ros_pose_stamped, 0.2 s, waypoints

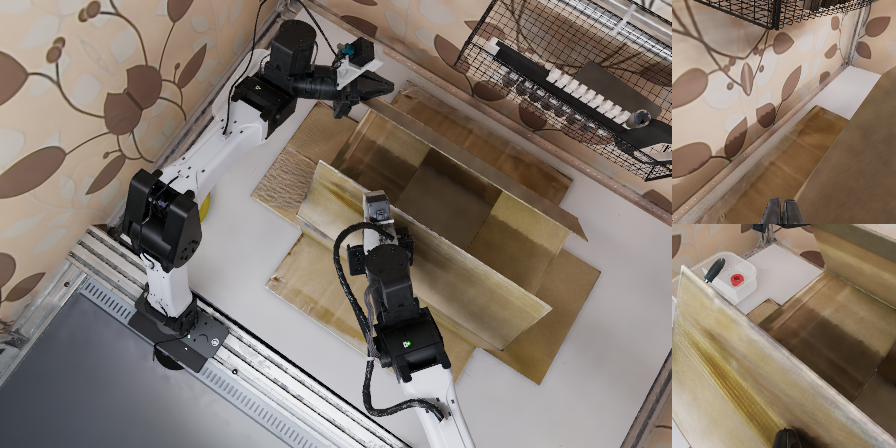R 336 73 263, 63 57 -52, 67 -74 -1, 0. L 545 174 275, 56 -79 -25, -82 -58 2, 0. Camera 157 21 1065, 17 12 -98, 54 -84 -1
right_pose: {position: {x: 0.3363, y: 0.0727, z: 0.2626}, orientation: {x: -0.814, y: -0.311, z: -0.457, w: 0.178}}
right_gripper: {position: 0.0000}
left_pose: {position: {x: 0.5452, y: 0.1741, z: 0.2748}, orientation: {x: 0.703, y: -0.359, z: 0.542, w: 0.287}}
left_gripper: {position: 0.0000}

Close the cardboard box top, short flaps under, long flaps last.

right_pose: {position: {x: 0.3671, y: 0.0693, z: 0.2207}, orientation: {x: -0.845, y: -0.325, z: -0.397, w: 0.151}}
left_pose: {position: {x: 0.4979, y: 0.1672, z: 0.2307}, orientation: {x: 0.752, y: -0.377, z: 0.480, w: 0.249}}
